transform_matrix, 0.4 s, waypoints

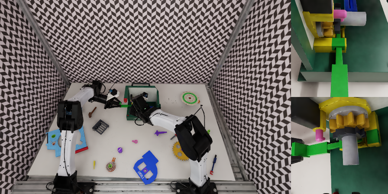R 416 16 112, 63 37 -69, -6 -86 -51, 20. L 486 124 74, 0 -87 -49, -100 0 2, 22. Camera -109 -52 870, 64 0 -77, 0 -100 0
right matrix: 0.776 -0.060 0.627 0.416 -0.364 -0.856 0.368 0.016 0.515 -0.514 -0.686 0.112; gripper: 0.020
left matrix: 0.017 -1.000 -0.005 0.486 -0.491 -0.004 -0.871 0.124 0.871 0.017 -0.491 0.074; gripper: 0.022

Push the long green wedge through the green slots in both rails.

right matrix: 0.780 -0.063 0.623 0.417 -0.365 -0.854 0.370 0.016 0.509 -0.516 -0.689 0.112
left matrix: -0.015 -0.999 -0.028 0.484 -0.459 0.032 -0.888 0.112 0.889 0.000 -0.459 0.076; gripper: 0.020
